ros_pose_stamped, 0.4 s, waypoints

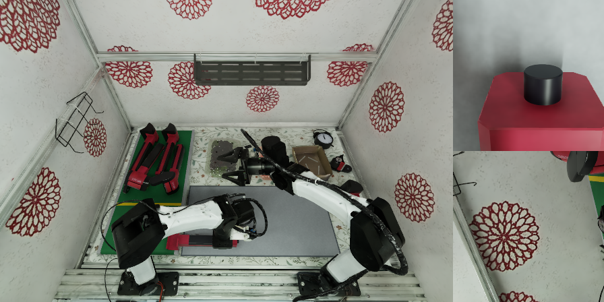R 305 49 268, 15 96 -25, -33 -19 -92, 70. L 133 56 43, -2 4 -100, -100 -1 2, 33. Camera -133 32 892, 63 1 -77, 0 -100 -1
right_pose: {position: {x: 0.3053, y: 0.0486, z: 0.2682}, orientation: {x: -0.770, y: 0.178, z: 0.046, w: 0.611}}
right_gripper: {position: 0.0705}
left_pose: {position: {x: 0.1328, y: 0.0560, z: 0.0427}, orientation: {x: -0.709, y: 0.705, z: 0.023, w: 0.006}}
left_gripper: {position: 0.0329}

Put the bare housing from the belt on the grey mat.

right_pose: {position: {x: 0.3053, y: 0.0486, z: 0.2681}, orientation: {x: -0.771, y: 0.177, z: 0.049, w: 0.610}}
right_gripper: {position: 0.0699}
left_pose: {position: {x: 0.1407, y: 0.0445, z: 0.0316}, orientation: {x: -0.706, y: 0.708, z: 0.003, w: 0.004}}
left_gripper: {position: 0.0000}
